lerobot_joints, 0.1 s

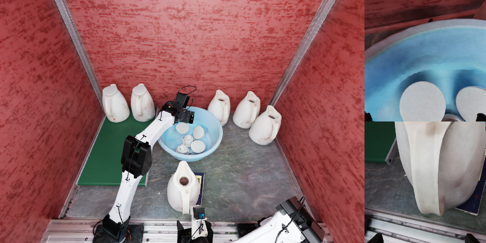R joints 112 98 75 -71 54 109, 13 20 170, 77 27 -58, 20 -96 -19, 67. L joints -28 133 127 -42 -8 -12, 547 31 169, 65 -19 -74, -25 -97 3, 89. Camera -125 66 867, 67 -3 -74, -2 -100 3
{"right_j1.pos": 112.4, "right_j2.pos": 98.2, "right_j3.pos": 75.4, "right_j4.pos": -71.1, "right_j5.pos": 53.8, "right_j6.pos": 108.7, "right_grip.pos": 74, "left_j1.pos": -28.0, "left_j2.pos": 133.1, "left_j3.pos": 127.4, "left_j4.pos": -42.1, "left_j5.pos": -7.6, "left_j6.pos": -11.9, "left_grip.pos": 99}

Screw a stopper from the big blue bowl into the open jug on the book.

{"right_j1.pos": 112.4, "right_j2.pos": 98.2, "right_j3.pos": 75.4, "right_j4.pos": -71.1, "right_j5.pos": 53.8, "right_j6.pos": 108.7, "right_grip.pos": 75, "left_j1.pos": -28.2, "left_j2.pos": 135.4, "left_j3.pos": 127.3, "left_j4.pos": -45.1, "left_j5.pos": -7.6, "left_j6.pos": -12.5, "left_grip.pos": 100}
